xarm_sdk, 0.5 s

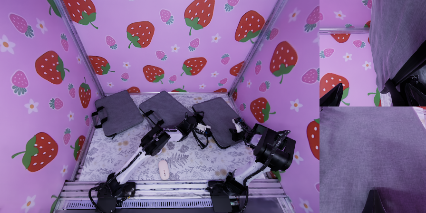R 346 -435 45, 76 23 -61, 32 -95 4, 0. L 440 -234 72, 69 -70 -18, -13 13 -98, 92. Camera -123 63 879, 64 0 -77, -1 -100 -1
right.set_servo_cartesian([345.7, -435.1, 45.5, 176.2, -52.2, 21.5])
right.set_gripper_position(0)
left.set_servo_cartesian([439.8, -233.8, 71.7, -100.5, -0.3, -135.1])
left.set_gripper_position(835)

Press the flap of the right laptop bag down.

right.set_servo_cartesian([337.2, -430.9, 34.9, 180.3, -49.6, 17.8])
left.set_servo_cartesian([446.4, -236.8, 65.1, -101.6, -0.2, -135.7])
left.set_gripper_position(846)
